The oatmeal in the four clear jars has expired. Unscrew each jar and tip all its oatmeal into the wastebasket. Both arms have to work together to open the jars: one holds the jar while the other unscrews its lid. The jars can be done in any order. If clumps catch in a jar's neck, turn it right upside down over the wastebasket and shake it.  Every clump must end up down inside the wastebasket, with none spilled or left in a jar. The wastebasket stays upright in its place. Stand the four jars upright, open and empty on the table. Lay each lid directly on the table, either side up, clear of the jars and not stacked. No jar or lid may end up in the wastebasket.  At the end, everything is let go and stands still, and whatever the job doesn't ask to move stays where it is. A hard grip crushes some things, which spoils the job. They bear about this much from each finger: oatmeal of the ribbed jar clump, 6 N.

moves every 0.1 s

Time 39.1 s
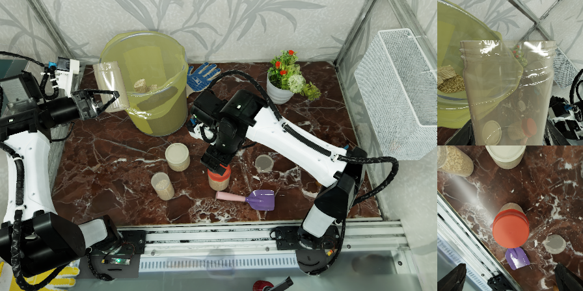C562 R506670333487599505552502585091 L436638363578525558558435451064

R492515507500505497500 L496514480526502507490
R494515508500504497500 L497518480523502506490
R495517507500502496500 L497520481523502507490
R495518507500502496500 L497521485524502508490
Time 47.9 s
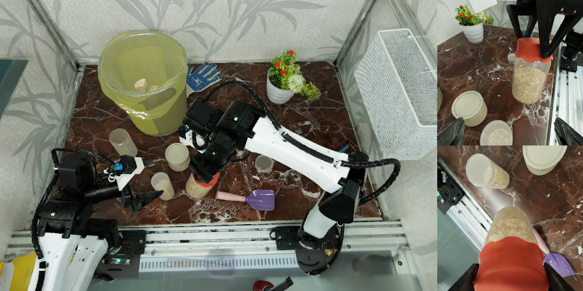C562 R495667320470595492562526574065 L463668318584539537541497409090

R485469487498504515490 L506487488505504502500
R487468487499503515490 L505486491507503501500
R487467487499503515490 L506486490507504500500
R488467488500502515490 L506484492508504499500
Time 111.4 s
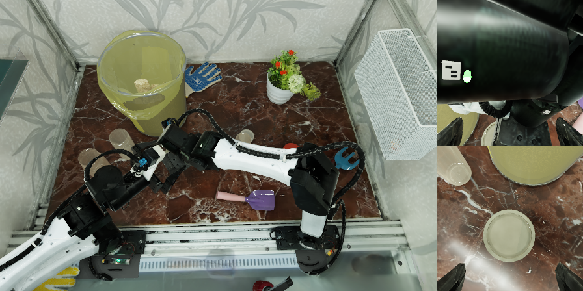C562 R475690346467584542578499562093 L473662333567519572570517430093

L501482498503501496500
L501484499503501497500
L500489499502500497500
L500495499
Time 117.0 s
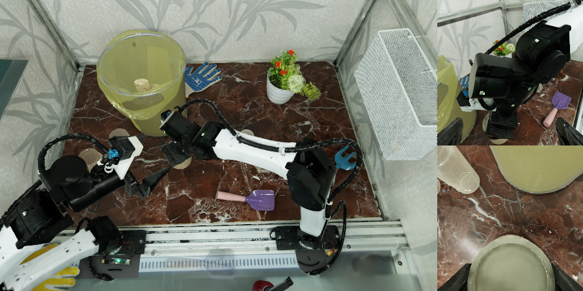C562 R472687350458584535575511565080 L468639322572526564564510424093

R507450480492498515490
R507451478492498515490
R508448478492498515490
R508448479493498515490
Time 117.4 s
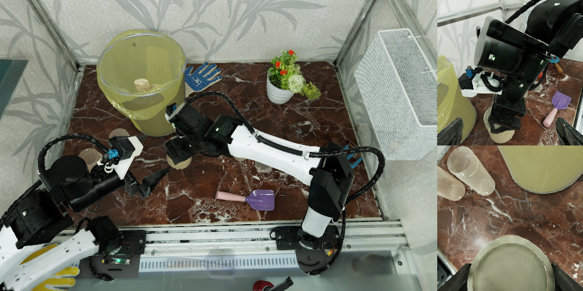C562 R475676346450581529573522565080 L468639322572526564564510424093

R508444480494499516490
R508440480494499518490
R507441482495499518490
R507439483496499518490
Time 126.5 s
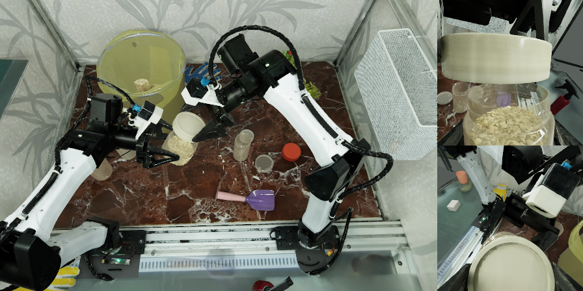C562 R485634337419545463458499591080 L481649332598518492498467406078

R500501495492498501490
R500501496493498500490
R500503498495499499490
R499502499497499499490
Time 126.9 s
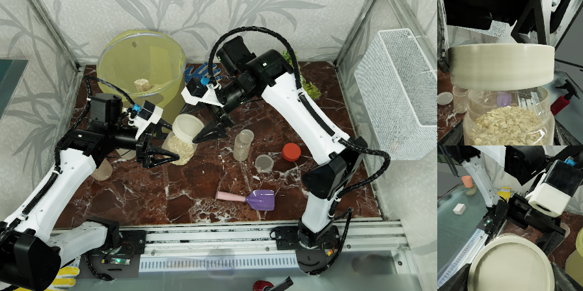C562 R485635336420543459457505590080 L481649332598518492498467405078

hold
R500497499
R500498500
hold
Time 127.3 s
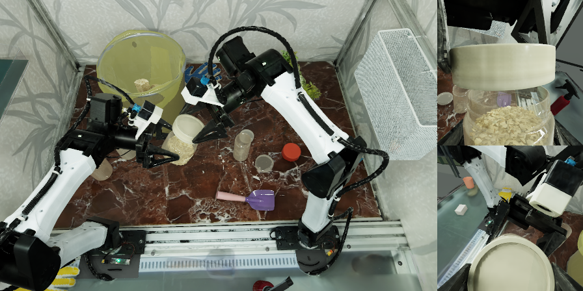C562 R485634336420542458456506590080 L481649332598518492498467405078

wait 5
R512508502501502498490
R525516505503503496490
R531527512504506493490
R532529515507509491490
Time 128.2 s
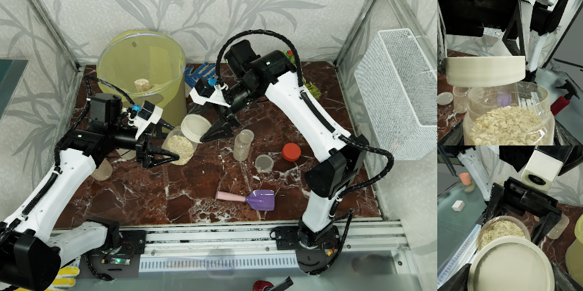C562 R490640340419545461460508591080 L481649332598518492499467405078

R528527515509509491490
R522527520509510489490
R516531527508512488490
R512534530507513487490
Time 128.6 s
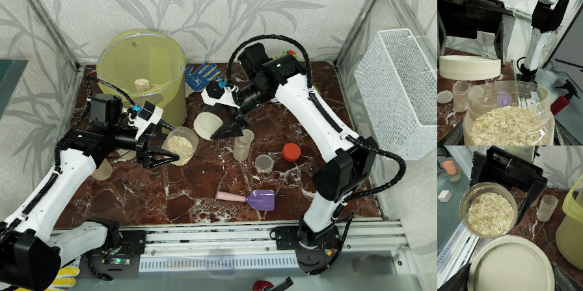C562 R497648347420552471470506595080 L480650332598519492499466406078

R510537532505514486490 L498495507497498501490
R507535534504515486490 L496490515493495502490
R506532537503516488490 L495488520490494503490
R506536540502517488490 L493484528487491504490
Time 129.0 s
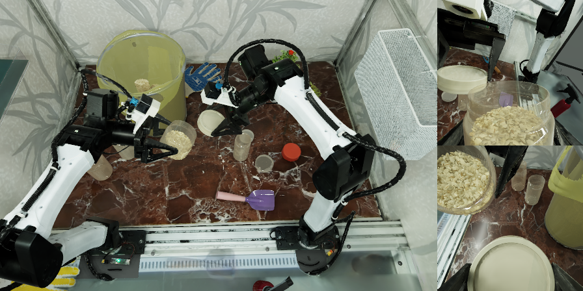C562 R498656355423561482481505598080 L479647336598519496504463407078

R507540543500518488490 L491484532484490505490
R508540542500518488490 L490484534483489505490
R509539542501518489490 L489483534483489505490
R510538542502518489490 L488483534482488505490
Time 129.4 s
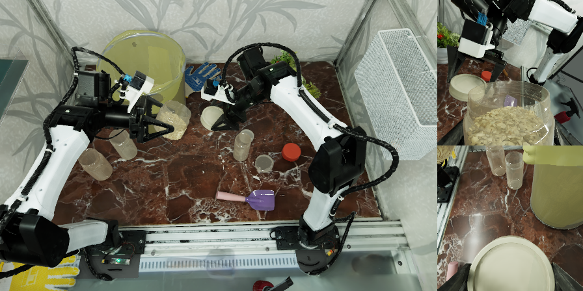C562 R499666365427568493496506600080 L475640347597523504515452413078

R510537541502518490490 L488483533482488505490
R510538542502518490490 L487484533482488504490
R511539542502519490490 L487486532481488504490
R511537542503518490490 L487488531482488503490
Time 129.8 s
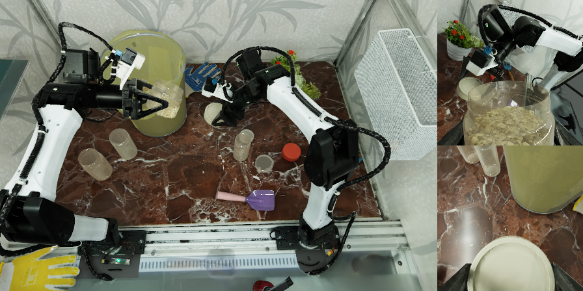C562 R501676376432574503510506599080 L471633358596526513527443423078

R513538542503519490490 L487490532481488503490
R513538542503519490490 L487491532481488503490
R514537540503519491490 L487492532482489503490
R513538540503519492490 L485495533481488503490
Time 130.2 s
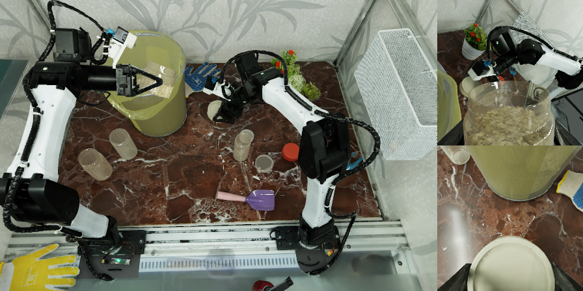C562 R503686386439578513525503597080 L466628368593530521536433435078

R512538541504520493490 L484498533480487503490
R510534538504518494490 L485500530481488503490
R509538532503516495490 L485502532481487503490
R509542526502515495490 L484503534480486502490
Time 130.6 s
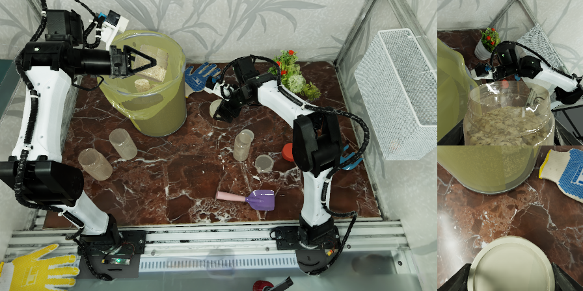C562 R505697394445581521537501593080 L461625378590535527545426449078

R509538520501512496490 L485504530482488502490
R508538514501509496490 L484505533482487501490
R508536509501507497490 L483505535482486500490
R507527507502506498490 L487505527485489500490
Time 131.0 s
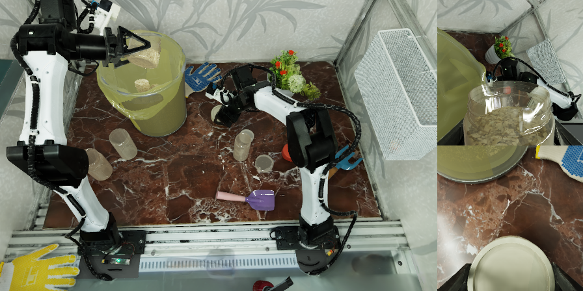C562 R506707396448583522542503591080 L456623388586539534550421465078

R506524507502505498490 L488506524487490499490
R505522508503505498490 L488507522487490499490
R506524506502504498490 L492506517471484491490
R508528502500504497490 L494508512454477483490
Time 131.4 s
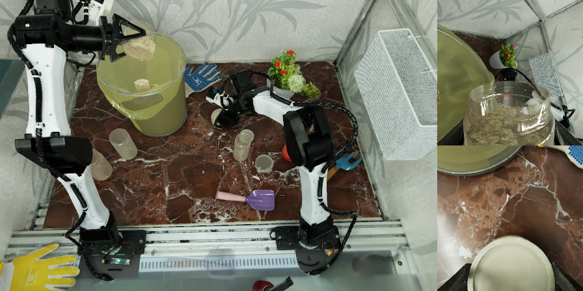C562 R506713396448583522543503590080 L453622394583540538549415482078

R507522502500504497515 L498511505440472476490
R506515503501504497515 L499510503433470473490
R506507503501504497514 L499509503431468471490
R507504502500504497500 L499507503430468470490
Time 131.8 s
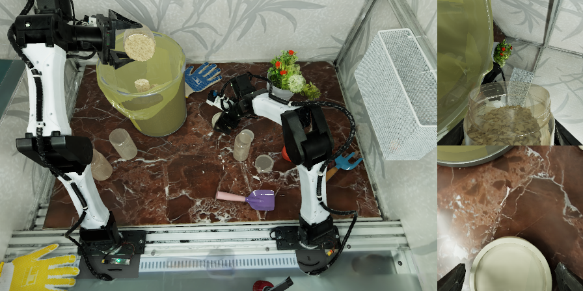C562 R506716395449583521543504590093 L453623394584540537521414546078

R507492502500504497500 L499507504433469471490
R507482502500504497500 L499504503440471474490
R506473504501504497500 L499504503448475478490
R505475506503504498500 L500503503464483485490
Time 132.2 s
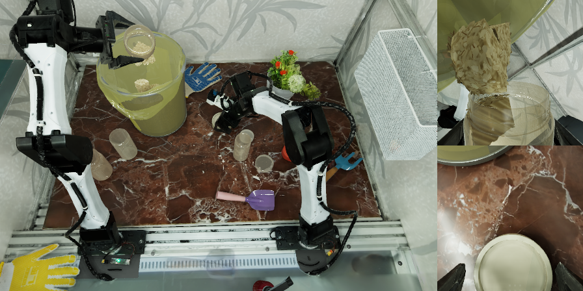C562 R507714395450584519543505590093 L453623394584540537486450585078

R505473506504504498500 L500502502479490491490
R505472505504504498500 L500502502489495495490
R504469507505504499500 L500503502493497498490
R504468508506504499500 L500503501495498499490
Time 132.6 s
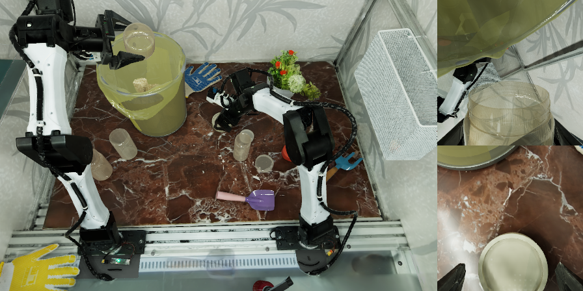C562 R507711394450585518543506590093 L453622394584539538478461589078

R504469507506504499500 L500503501497499499490
R504471507505504499500 L500505501497499500490
R504473507505504499500 L500505501
R504473507505503499500 L500504501
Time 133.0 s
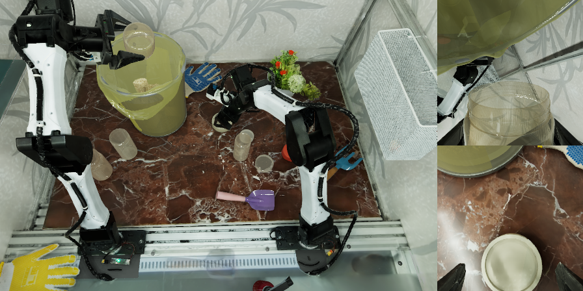C562 R507708395450585519543506590093 L453622394584539538477462590078

R504475506505503499500 L499504501
R504477506506503499500 L500504501
R504479506506503499500 L500504501
R504481505506503499500 L500504501
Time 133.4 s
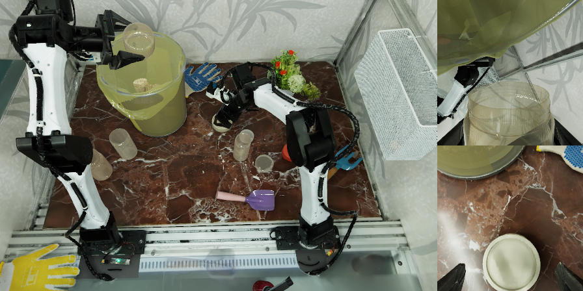C562 R507706395450585519543506590093 L453622394583540538477463590078

R504482506505503499500 L500503501
R504482506505503499500 L500503501
R504484505505503499500
R503489504504503500500
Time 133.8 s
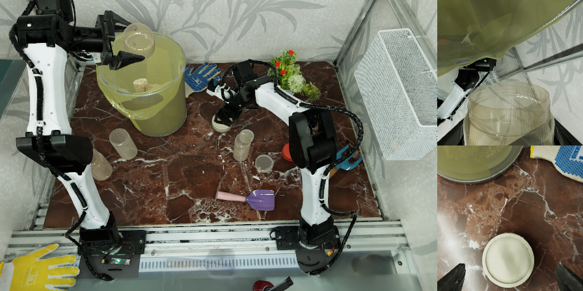C562 R507702396451584523545502589093 L453623394583540538477463590078

R501496503
R500502501
R500506500
R500507499
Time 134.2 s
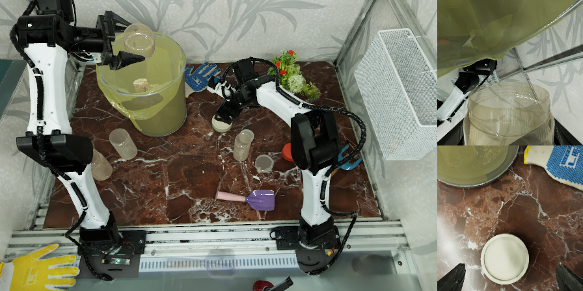C562 R508700397451584525546500589093 L453623395583540538477464590078

R500507499
R500506498
R500505499
R500504499
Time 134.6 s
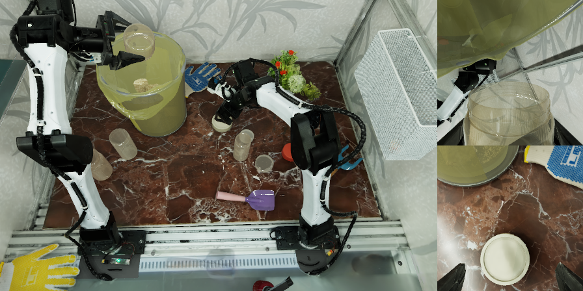C562 R508701397451584525546500589093 L453623395583540538477464590078

R500503499
R499503499
R500503499
R500503499
R500503500
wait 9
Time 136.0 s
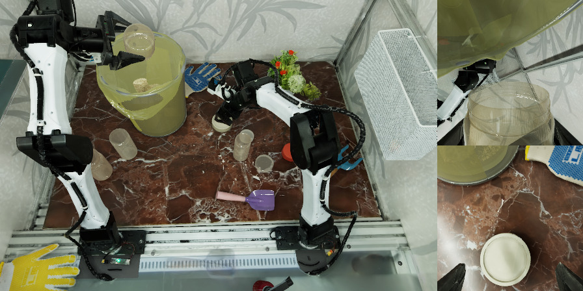C562 R508702397452584525546501589093 L453623395583540538477464590078

hold
R499498500
R499498500
hold
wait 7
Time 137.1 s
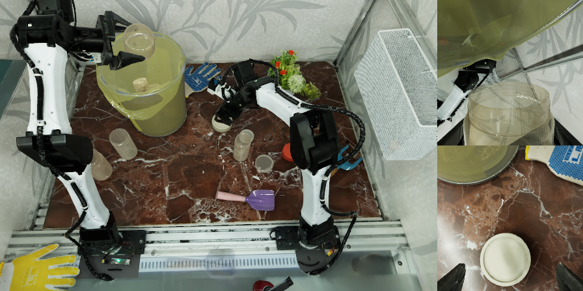C562 R508702397452584525546501589093 L453623395583540538477464590078

hold
hold
hold
hold
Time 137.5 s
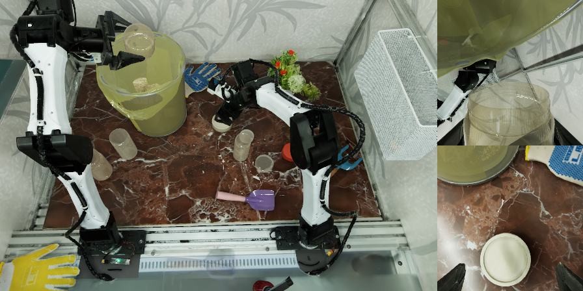C562 R508702397451584525546501589093 L453623395583540538477464590078

hold
hold
hold
hold
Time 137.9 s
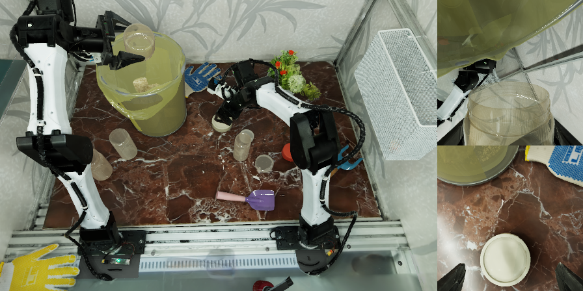C562 R508701397451584525546501589093 L453623395583540538477463590078

hold
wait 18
L500500500520510508490
L500500500539519517490
L500500500555527524490
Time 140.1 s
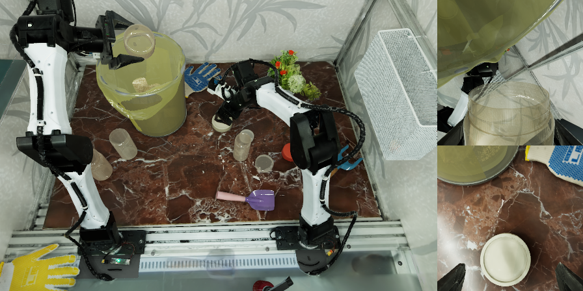C562 R508702397451584525546501589093 L453623394583541538489445583078

L500500500564531528490
L500500500568533530490
L500501500570534531490
L500501500571535532490
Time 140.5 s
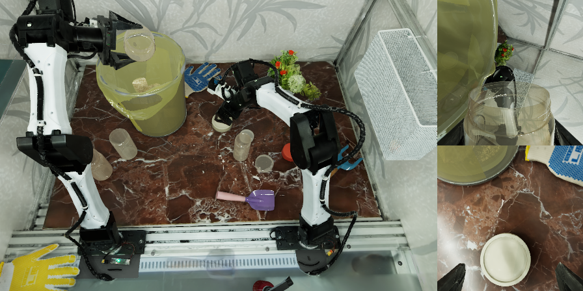C562 R508702397451584525546501589093 L453624394583542537530410533078

L500501501572535532490
L512498503560529523490
L525496506547523515490
L537496504535519508490
